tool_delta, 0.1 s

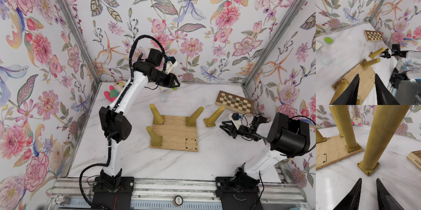R 384 811 467, -73 39 57, 63 3 78, 33. L 84 559 566, 73 64 23, 62 -47 -63, 34. Camera 858, -1 79 61, 100 1 0

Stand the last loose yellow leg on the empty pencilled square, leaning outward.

R514493481503483513529 L500500500500500500499
